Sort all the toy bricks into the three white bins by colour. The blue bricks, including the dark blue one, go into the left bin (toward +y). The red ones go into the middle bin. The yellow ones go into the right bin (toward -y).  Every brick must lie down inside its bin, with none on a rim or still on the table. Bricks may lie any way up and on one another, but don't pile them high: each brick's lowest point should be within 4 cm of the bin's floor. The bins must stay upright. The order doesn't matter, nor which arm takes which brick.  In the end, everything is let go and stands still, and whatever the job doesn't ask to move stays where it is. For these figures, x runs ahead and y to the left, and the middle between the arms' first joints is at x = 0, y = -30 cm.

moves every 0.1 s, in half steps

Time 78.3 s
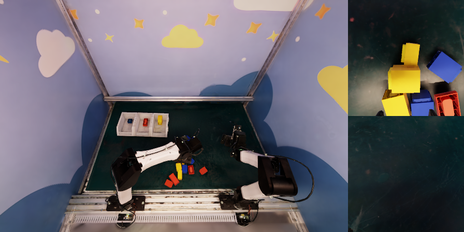C552 R598711371519562576597502474097 L512703331503596526599501486040

hold
hold
hold
L498520503500500500525
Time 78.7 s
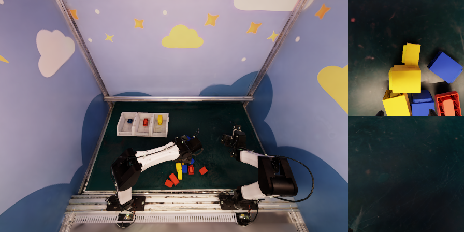C552 R598711371519562576597502474097 L512703331502596526599501486045

L499540506500502500525
L498554511500502500513
L503560514
L508542514
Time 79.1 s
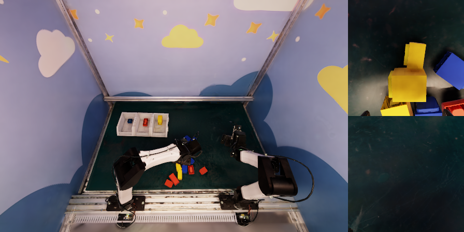C552 R598711371519562576597502474097 L511710330501597526599503486064

L508536517
L506530518
L503530514
L501532513
